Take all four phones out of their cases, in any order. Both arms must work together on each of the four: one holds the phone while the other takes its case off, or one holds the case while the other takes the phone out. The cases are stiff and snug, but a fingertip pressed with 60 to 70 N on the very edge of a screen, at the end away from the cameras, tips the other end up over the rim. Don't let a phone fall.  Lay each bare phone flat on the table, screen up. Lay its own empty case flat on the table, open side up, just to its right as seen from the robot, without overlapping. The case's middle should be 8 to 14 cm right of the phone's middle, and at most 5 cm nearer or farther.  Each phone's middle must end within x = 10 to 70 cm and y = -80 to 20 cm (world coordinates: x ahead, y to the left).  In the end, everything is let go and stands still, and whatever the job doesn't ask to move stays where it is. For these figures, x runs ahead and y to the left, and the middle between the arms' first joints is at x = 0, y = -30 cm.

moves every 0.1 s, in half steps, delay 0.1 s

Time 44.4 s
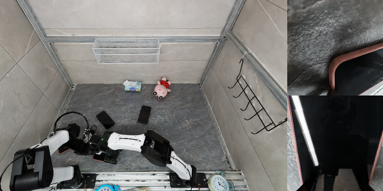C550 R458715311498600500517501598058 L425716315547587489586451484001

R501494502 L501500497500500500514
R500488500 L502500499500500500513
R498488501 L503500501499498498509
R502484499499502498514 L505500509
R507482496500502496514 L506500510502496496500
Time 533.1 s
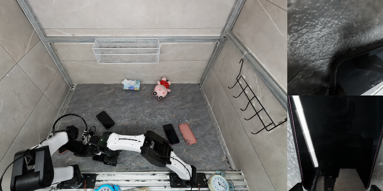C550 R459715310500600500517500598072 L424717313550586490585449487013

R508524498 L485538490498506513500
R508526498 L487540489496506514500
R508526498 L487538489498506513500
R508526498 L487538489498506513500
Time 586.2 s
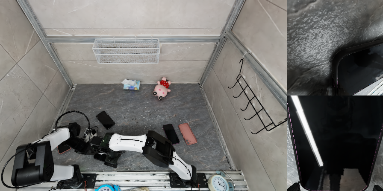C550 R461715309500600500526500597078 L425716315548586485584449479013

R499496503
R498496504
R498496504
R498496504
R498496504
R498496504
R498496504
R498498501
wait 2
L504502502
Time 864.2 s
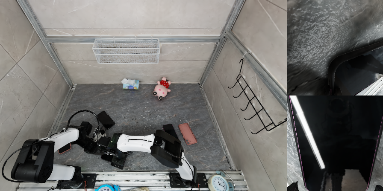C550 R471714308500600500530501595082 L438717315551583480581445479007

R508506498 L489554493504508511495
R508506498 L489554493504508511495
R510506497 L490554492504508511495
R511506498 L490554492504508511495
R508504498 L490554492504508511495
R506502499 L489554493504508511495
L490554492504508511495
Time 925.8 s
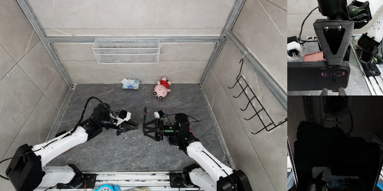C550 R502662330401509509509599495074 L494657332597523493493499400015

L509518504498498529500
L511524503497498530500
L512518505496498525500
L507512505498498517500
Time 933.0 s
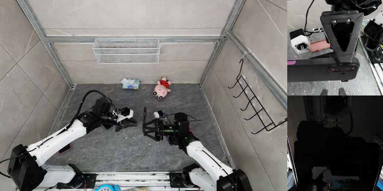C550 R502663330401510508510599494074 L491656335593537497495504400015

L478526478488504507500
L482524481488502507500
L488518484491502505500
L494510490495502503500
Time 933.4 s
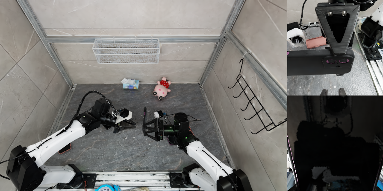C550 R502662330401510508510599494074 L489658333592539494494500400015

L497506495
hold
hold
hold
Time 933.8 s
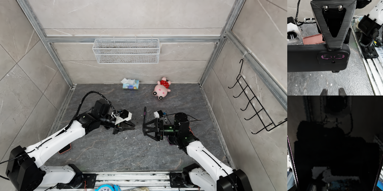C550 R502662330401510508510599495074 L489659332591540493493498400015

hold
R495504507501504497490 L475502517500492500506
R491506512503504494490 L449504532500486500506
R486508520503506489490 L427506542501482502500
R488510516501506490490 L447504529501490502500
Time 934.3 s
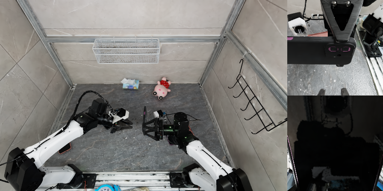C550 R501662332401511509511599497074 L482660337592540500501498400020

R488518516499506487490 L448508519499492503500
R487526514498506485490 L442510515498490501500
R487528517499506482490 L429510521498486501500
R485530518500506479490 L420510521497482499500
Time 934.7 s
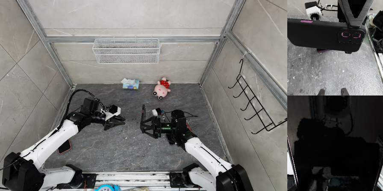C550 R499663334402515511515599498074 L473660341591541507508499400020

R487532517500506477490 L421510516496482500500
R487530514501506478490 L437512507495486499500
R488536512501506474490 L451522503484486505500
R488540512502504471490 L463534501472486507500
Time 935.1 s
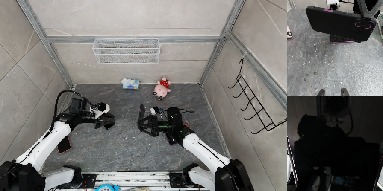C550 R496665337404524513524597500074 L459662346589541519522498402020

R487544510501502467490 L466546501462484511500
R489548509503502466490 L467554503455480515500
R491552505504500463490 L468560505451476519500
R494554501505498460490 L465558504450474522500
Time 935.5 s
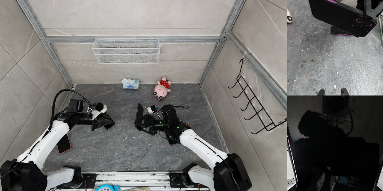C550 R493668339407535514536593503074 L455667345587547518528485405020

R497552499506496459490 L463556503449472523500
R500552496505494458490 L460552503450472525500
R504554491505492458490 L461550500450472525500
R506554487506490455490 L459550496450472525500
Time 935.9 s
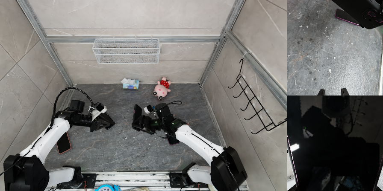C550 R491674340415551514553584510074 L449675344579559515542465416020

R512554484506488455490 L457548490450474525500
R514554480505486453490 L455548487450474525500
R517552478505484453490 L455544482450474525500
R521552476504482451490 L455542478448474526500
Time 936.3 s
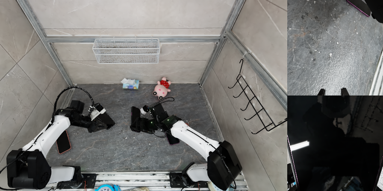C550 R490679339425566512567572519074 L444682342572569510555453431020

R526550473504480451490 L455538475448476526500
R529548471504478451490 L455536471448476526500
R535546468505476449490 L455534466447478529500
R535544465505474449490 L454532462447478529500
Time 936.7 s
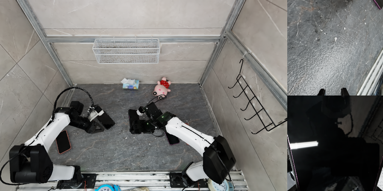C550 R490683338438578509576557530074 L438686339564577501566445448020

R541542462502472448490 L455528459446480527500
R545540462501472446490 L453526456446480527500
R549538462501470446490 L463538445451482524492
R553534460500468444490 L474548436458486523492
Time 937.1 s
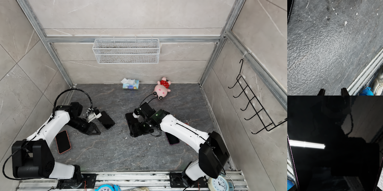C550 R491685336452587506580541543074 L434689335558581492574443464018

R556530460499470447490 L487564426466490517495
R557526462497472451490 L496574421476494514500
R558524464496474454490 L501570430486498513500
R559520463496472449490 L499546459494498510500
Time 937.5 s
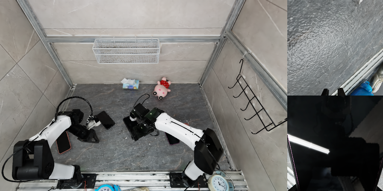C550 R494687333469595504578523558074 L433700323555582483579443476013

R562518459496468446490 L497524483496500509500
R558516457495462445490 L495512499495500507500
R557518455494460446490 L494508494493500509500
R532528451493460453490 L494508490491500508500
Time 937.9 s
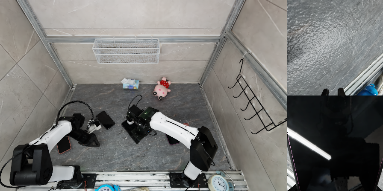C550 R495688331482598504570510571074 L433702322554583485579444475013

R508538447493460460490 L495508487491500508500
R489546442493462469490 L496506489491500505500
R479548440494464474490 L497504490491500505500
R492538454494474478490 L498504489492500502500
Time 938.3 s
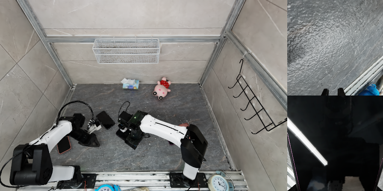C550 R488693324493600501551503586074 L432703322552584484580446476013

R488538456496476481490 L499500491
R484540454497476483490 L500498496
R491536457497480483490
R486546453497482483490
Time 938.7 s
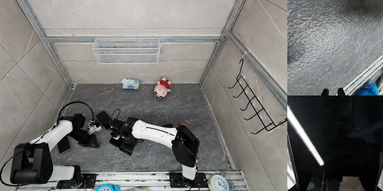C550 R481698319494600501540502592074 L432703321551584482581446477013

R486554457497486483490
R493548465497490483490
R495552468497494483490
R504548475497500483490
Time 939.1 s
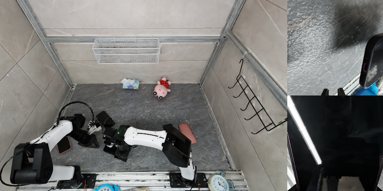C550 R473706313494600500530501595074 L432703320551584481581445478013

R506544478497502483490
R511542480497504483490
R517534481497506483490
R526530485497506483490
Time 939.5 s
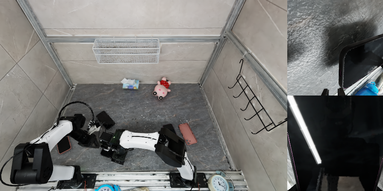C550 R469711311494600500528501596074 L432703320551584481581445478013

R532528488497506483490
R535528489496506481490
R541534487495506480490
R547538486497506479490
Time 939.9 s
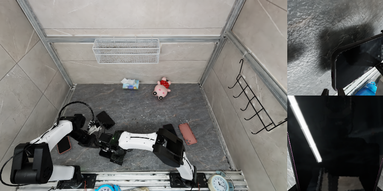C550 R467712311492600501528501596074 L432703320551584481581445478013

R549538485496506477490
R552538486496506477490
R551532484496506477490
R554530485496506477490
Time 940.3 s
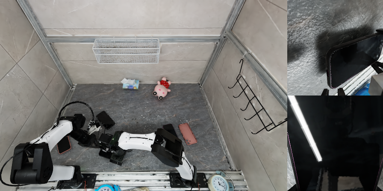C550 R466715312491600501528501596074 L432703321551584482581446477013

R555526484495506475490
R555526484495506475490
R555526484495506475490
R555526484495506475490
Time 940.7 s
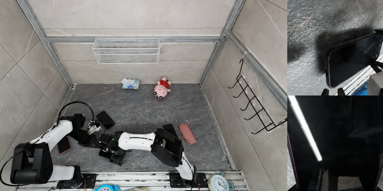C550 R467715312491600501529501596074 L432703321551584482581446477013

R553522483496506477490
R543514486496504481490
R529504490497502488490
R516500495498502492490
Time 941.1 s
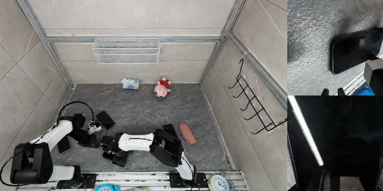C550 R471718310498600500531501595074 L432703321551584482581446477013

R512500497
R512500497
R511500498
R511500498
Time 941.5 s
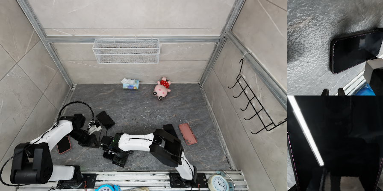C550 R471718310498600500532501595074 L432703321551584482581446477013

R509500499
R508500498
R506500499
R506502499
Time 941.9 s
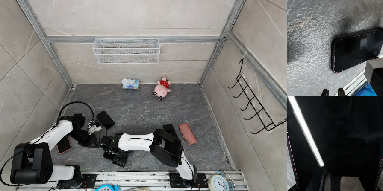C550 R472717310500600500532500595074 L432703321551584482581446477013

R503502498
hold
hold
R502502499500498500514
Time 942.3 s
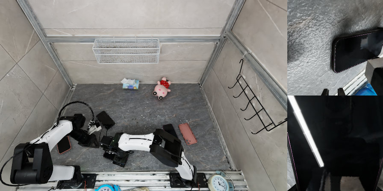C550 R472717310500600500532500595074 L432703321551584482581446477013

R502502499500498500509
R500502500500500500506
R489502504
R484502505502500508500
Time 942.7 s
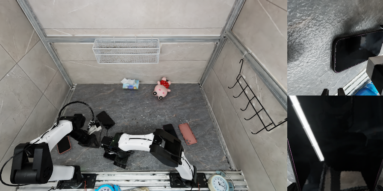C550 R474717309504600499532500595082 L432703321551584482581445477013

R484502505502500508500
R486502504502500508500
R490500503
R494500501
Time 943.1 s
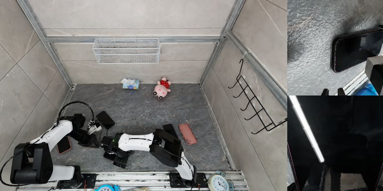C550 R474718309502600499532500595082 L432703321552584482581445477013

R497498502
R498496501
R500496500
R500496500
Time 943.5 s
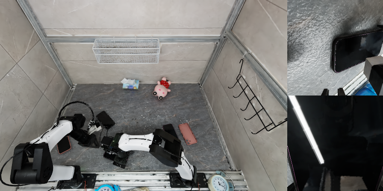C550 R473718310501600499532500595082 L432703321552584482581445477013

R500496500
R500496500
R500496500
R500496500
R500496500
hold
hold
R498496501
R498496501
R498496501
R498496501
R498496501
R498496501
R498496501
R498496501
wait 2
R497492499 L511520496
R500488500 L521536492
R498488501 L520538491
R500484500 L519542484
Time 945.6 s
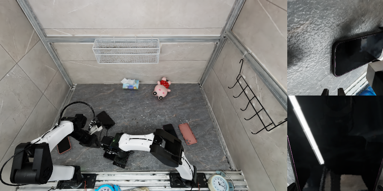C550 R473717310500600500532500595082 L434706320551584482580446475013

R502482499 L516538491
R502480499 L516536488
R502480499 L515532489
R500484500 L511528491
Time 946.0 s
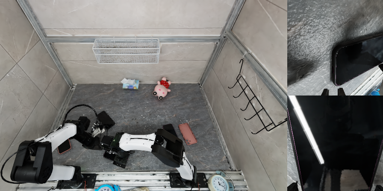C550 R474715309500600500532500595082 L437710320551584482580446475013

R500488500499500498489 L511526491
R497492499499500498489 L510524489
R496496500500500500494 L511524487
L511524487
